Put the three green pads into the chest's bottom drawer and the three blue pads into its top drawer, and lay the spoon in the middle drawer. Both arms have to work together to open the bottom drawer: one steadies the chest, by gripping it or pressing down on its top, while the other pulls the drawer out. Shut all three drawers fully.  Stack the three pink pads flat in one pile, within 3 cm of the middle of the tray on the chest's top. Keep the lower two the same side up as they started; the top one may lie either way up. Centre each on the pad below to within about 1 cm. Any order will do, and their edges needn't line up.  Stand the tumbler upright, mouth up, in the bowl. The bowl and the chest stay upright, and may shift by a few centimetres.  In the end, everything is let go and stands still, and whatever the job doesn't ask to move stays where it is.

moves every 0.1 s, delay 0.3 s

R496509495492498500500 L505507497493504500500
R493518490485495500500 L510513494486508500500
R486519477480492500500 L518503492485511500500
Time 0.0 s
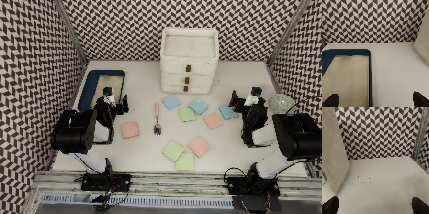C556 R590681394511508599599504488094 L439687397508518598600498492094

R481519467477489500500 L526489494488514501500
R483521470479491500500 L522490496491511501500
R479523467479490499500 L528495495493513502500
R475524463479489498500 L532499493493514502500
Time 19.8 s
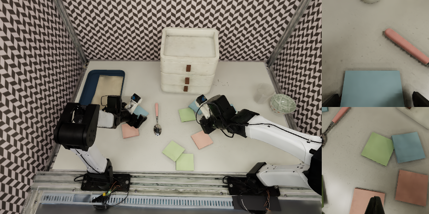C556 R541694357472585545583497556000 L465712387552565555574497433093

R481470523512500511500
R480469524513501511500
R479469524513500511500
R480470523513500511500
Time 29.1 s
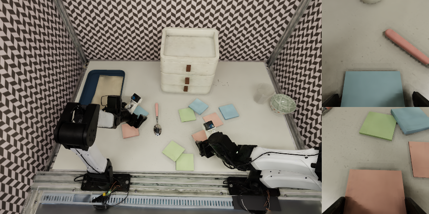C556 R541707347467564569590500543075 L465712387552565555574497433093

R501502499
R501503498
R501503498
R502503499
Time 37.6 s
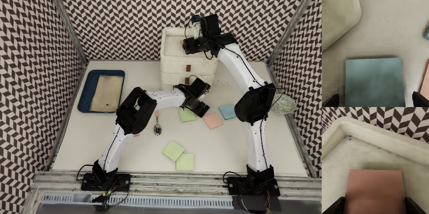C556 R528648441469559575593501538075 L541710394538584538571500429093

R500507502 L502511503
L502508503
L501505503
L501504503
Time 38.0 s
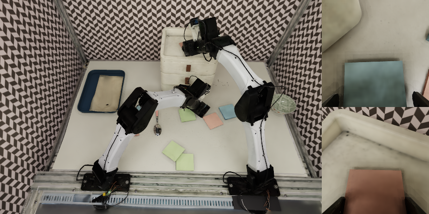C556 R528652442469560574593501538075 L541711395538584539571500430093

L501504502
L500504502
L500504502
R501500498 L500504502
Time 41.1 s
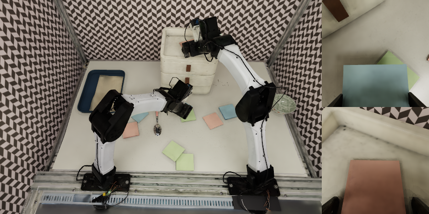C556 R531651439473563573594500534093 L516700386532584545581501441077

R496460476513511506500 L456475494500491500490
R492467475515512507500 L456474495500491500490
R492475473515513507500 L457474496500491500490
R493483471514513507500 L457475495500492501490
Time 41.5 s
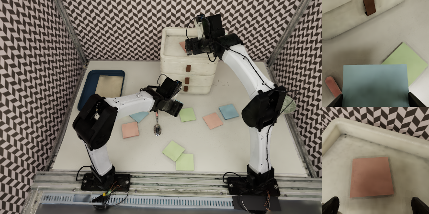C556 R532641431479558579597499526093 L504693385529583548585501447077

R491487473515513507500 L457476494500492501490
R491491475515513508500 L458476494500493501490
R491496476515514508500 L458476494499493501490
R491503482515514508500 L458477493499494500490
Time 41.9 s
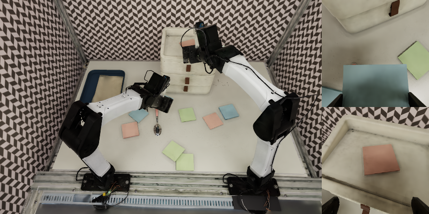C556 R530642419485554583598498519093 L494687386526582551589501454077

R492508487515514507500 L459477491499495500490
R494513490515514507500 L460476490500495500490
R496516496515513507500 L460476487500495500490
R497515500516513507500 L461478485499495500490
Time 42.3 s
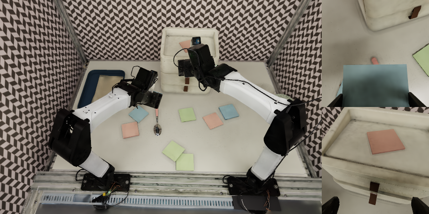C556 R526651408493549587599497510093 L479679387520581555593501464077

R498510504516512507500 L463480485499496500490
R496499507514510508500 L474485487
R495497511512508507500 L479486488499499499490
R495499514509507505500 L483487489500499499490
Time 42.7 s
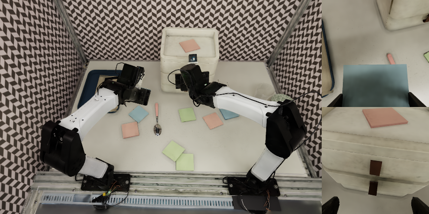C556 R526662404500544590600495502093 L468674386517581557595501470077

R495505513507506503500 L482485490
R496508511505505502500 L484484491501499499490
R497507510504504502500 L487485491
R497505509504504502500 L490486492501499499490
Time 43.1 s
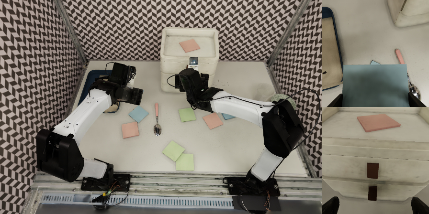C556 R526663406505537593600498496093 L460671384514581556597501474077

R497506510504504502500 L491485493
R498507510504504501500 L491483494503499499490
R498507510504504501500 L490483495503499499490
R499506509504504501500 L492484495
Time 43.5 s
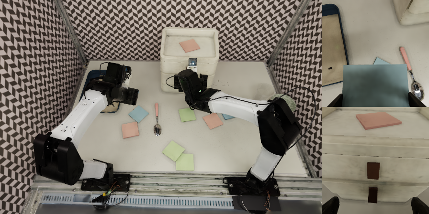C556 R526664407506536593600498495093 L457670383513582556597501476077

R499504508503504501500 L494485496
R499504507503503501500 L497486496
R499503506503503501500 L499485497503501498490
R499503506503503501500 L499485497503501498490
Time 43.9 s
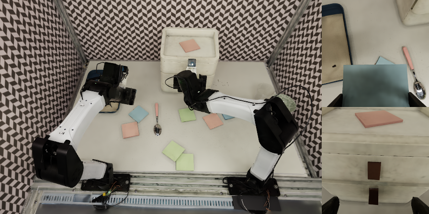C556 R525666407506535593600498494093 L454670382512582556597501477077

R499503506503503501500 L499485497503501499490
R499503505502502501500 L498485497503500499490
R499500504 L499487498
R499497502 L499492499
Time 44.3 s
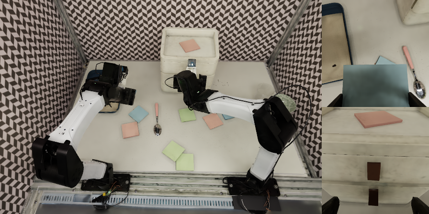C556 R525666408508534594600498492093 L454669382512582556597501477077

R499497501
R499498501
hold
hold
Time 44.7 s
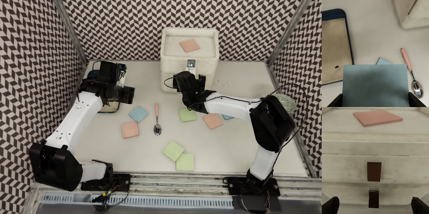C556 R525667409508533594600499491093 L454666382513580558597501477077

hold
R499502508500500500460
R499504514500500500460
R497505518500499500465
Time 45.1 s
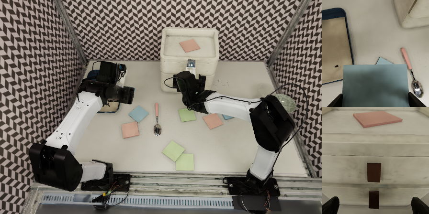C556 R525667409508533594600499491093 L454666381513580558597501477077

R499501518500499501486
R498497515501498501492
R496494512501497501500
R495495509501497501500
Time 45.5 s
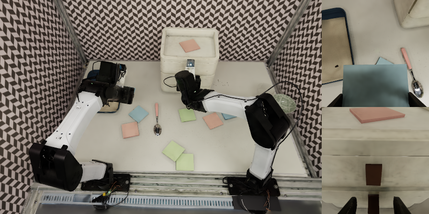C556 R526670413511533594599498489041 L454666381513580558597501477077

R495496509500497500500
R496497510
R497497511
R498498509
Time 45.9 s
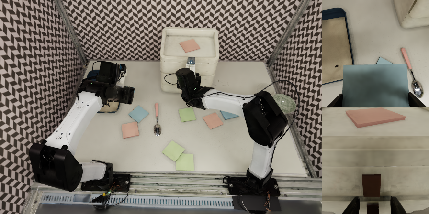C556 R526669416511533594599500489040 L454666381513580558597501477077

R497498505
R496498503500497499500
R495498502500497499500
R495498502
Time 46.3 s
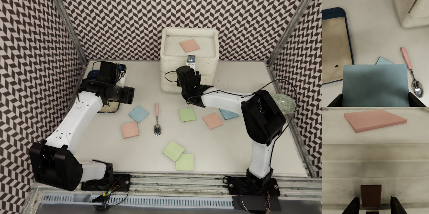C556 R526669418511533594599500489040 L454666381513581558597501477077

R495497502
R496497501
R498498501
hold
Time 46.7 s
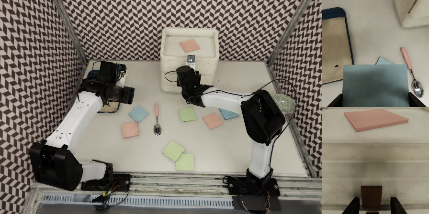C556 R526669419510533594599499489040 L454666381513581558597501477077

hold
hold
hold
hold
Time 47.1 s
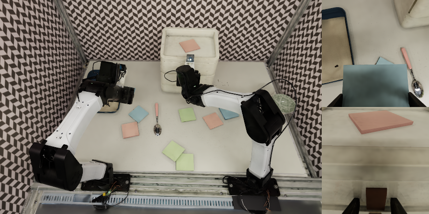C556 R525669419508533594600499491040 L454666381513581558597501477077

R501499500500500501460
R500500500500500501460
R500499499500500501482
R499500499500500500481
R500500499500500500481
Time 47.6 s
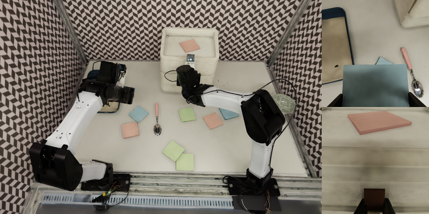C556 R525669419509533594600499491020 L454666381513581558597501477077

R500500484500501500490
R501500469500502500490
R504500470
R504500461500503498490
R503500457500503498490
R504500462500503498490
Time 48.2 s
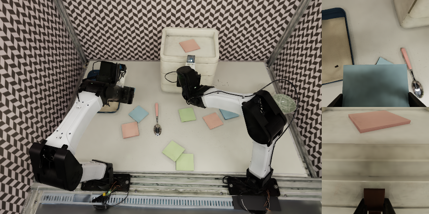C556 R525669416508532594600501491020 L454666382513580558597501477077

R503500459499503498490
R503500457499503498490
R503500463499502498490
R504500462499502498490
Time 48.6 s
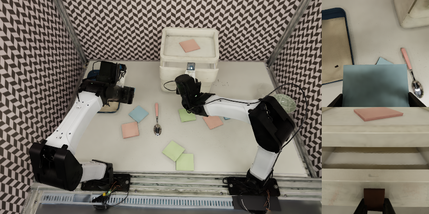C556 R524669406508532594600501491020 L454666382513580558597501477077

R504500464
R504500463
R504500471
R504500475
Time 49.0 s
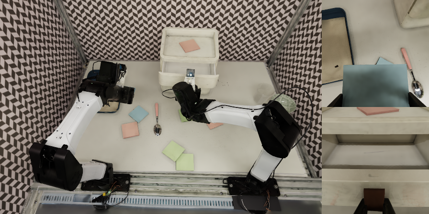C556 R523669396509532594600501491020 L454666382513580558597501477077

R504500477
R505499476500500498490
R505499478
R505499480
